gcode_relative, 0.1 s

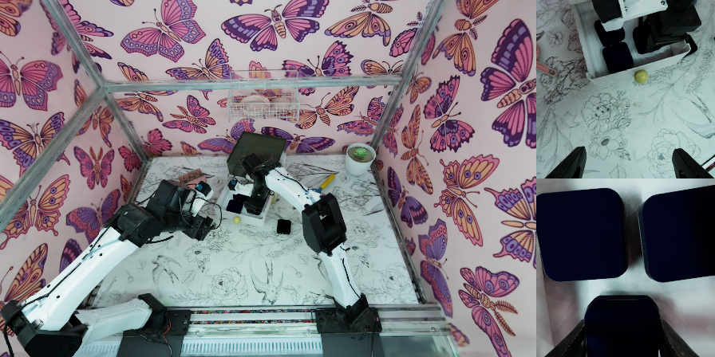R 381 -1 104, 8 27 -96, 95 -31 0, 58. L 243 143 243, 47 -32 -82, -56 -83 0, 70. Camera -126 -66 895, 63 1 -78, -1 -100 -2

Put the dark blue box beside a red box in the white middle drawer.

T1 G91 G1 X0.0 Y0.0 Z0.0 A0.0 B0.0 C0.0 S51.4
T2 G91 G1 X0.0 Y0.0 Z0.0 A0.0 B0.0 C0.0 S68.9
